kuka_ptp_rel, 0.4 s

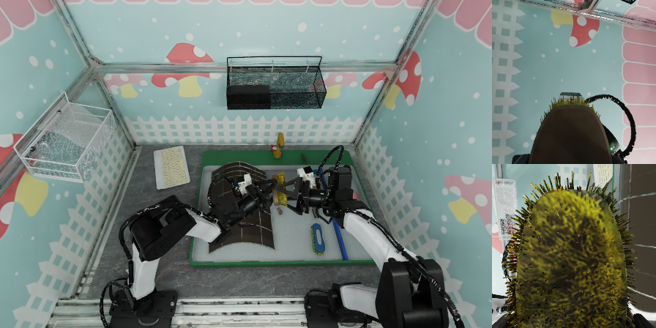R joints 6 73 43 -6 -67 53, 286 -124 230, 24 94 -24, 0 -25 -97, 79. L joints -51 114 48 79 6 -100, 321 -103 223, 55 -81 22, 0 26 97, 49. Camera -126 -7 878, 64 0 -77, 2 -100 2

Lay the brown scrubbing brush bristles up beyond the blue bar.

R: PTP_REL {A1 0.02, A2 0.06, A3 -0.02, A4 0.07, A5 0.05, A6 0.00}
R: GRIP(79.9)
L: GRIP(38.0)
